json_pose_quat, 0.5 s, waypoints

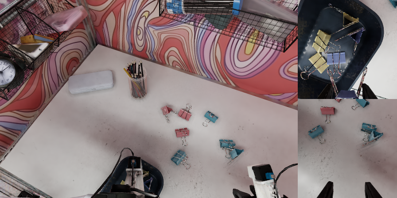R 291 -225 152, 51 36 -78, 57 -82 -1, 43. L 150 30 135, 20 1 -98, 40 -92 7, 38. Camera 135 -10 722, 48 21 -85, 40 -92 0
{"right": {"position": [0.291, -0.225, 0.152], "rotation": [0.102, -0.901, -0.278, -0.316], "gripper": 0.043}, "left": {"position": [0.150, 0.030, 0.135], "rotation": [0.016, 0.973, 0.205, 0.100], "gripper": 0.038}}

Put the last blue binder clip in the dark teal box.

{"right": {"rotation": [0.103, -0.901, -0.277, -0.316]}, "left": {"position": [0.127, 0.049, 0.125], "rotation": [-0.026, 0.974, 0.211, 0.084], "gripper": 0.015}}
